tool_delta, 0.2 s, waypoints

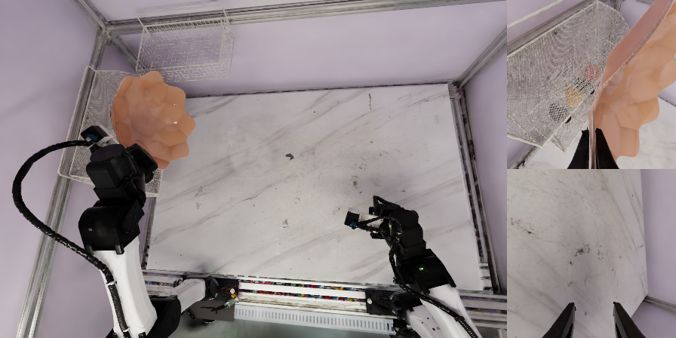R 223 843 123, -15 68 72, 20 -69 69, 36. L -393 557 223, -44 55 71, 84 -2 54, 4. Camera 977, -16 95 28, 99 16 0

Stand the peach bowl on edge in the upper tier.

R500500500500500500501 L564461471509529498496
